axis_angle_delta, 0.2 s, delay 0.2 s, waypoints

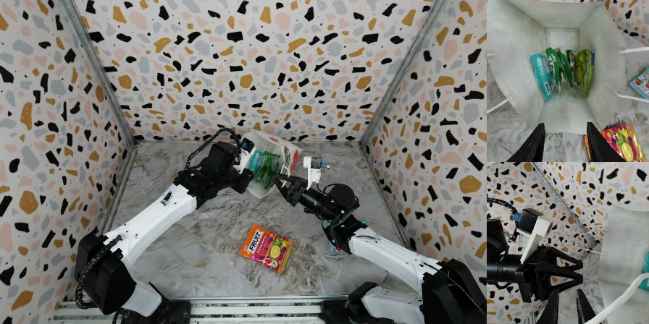R 304 -54 312, 58 81 11, 67 -39 -64, 19. L 349 33 277, 61 -52 -60, -63 -78 3, 41. Camera -126 62 895, 64 -2 -76, -1 -100 2

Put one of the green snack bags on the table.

right position: 0.2 0.0 -0.4; rotation: 0.32 0.94 -0.14 3.0; gripper: 1.6
left position: 4.9 -5.1 -7.0; rotation: -0.53 0.80 -0.30 9.8; gripper: 3.6
